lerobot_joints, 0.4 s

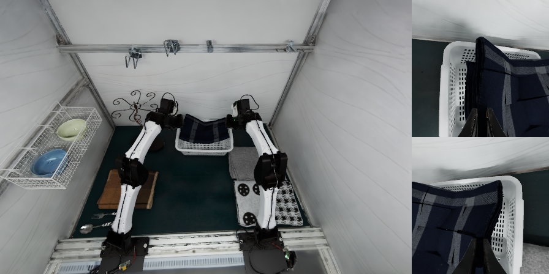R joints 7 122 120 -46 -15 18, 555 -196 220, 61 34 -71, 5 -92 -39, 9. L joints -21 139 148 -56 8 -25, 570 68 214, 58 -38 -72, -10 -91 39, 9. Camera -131 -36 899, 65 -4 -76, -4 -100 1
{"right_j1.pos": 6.6, "right_j2.pos": 121.7, "right_j3.pos": 120.0, "right_j4.pos": -46.0, "right_j5.pos": -15.4, "right_j6.pos": 17.7, "right_grip.pos": 10, "left_j1.pos": -21.0, "left_j2.pos": 139.2, "left_j3.pos": 148.5, "left_j4.pos": -55.9, "left_j5.pos": 8.4, "left_j6.pos": -25.5, "left_grip.pos": 10}

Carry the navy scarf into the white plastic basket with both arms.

{"right_j1.pos": 7.8, "right_j2.pos": 127.5, "right_j3.pos": 116.2, "right_j4.pos": -40.8, "right_j5.pos": -11.6, "right_j6.pos": 17.6, "right_grip.pos": 0, "left_j1.pos": -22.2, "left_j2.pos": 145.3, "left_j3.pos": 147.0, "left_j4.pos": -52.3, "left_j5.pos": 5.8, "left_j6.pos": -24.9, "left_grip.pos": 0}
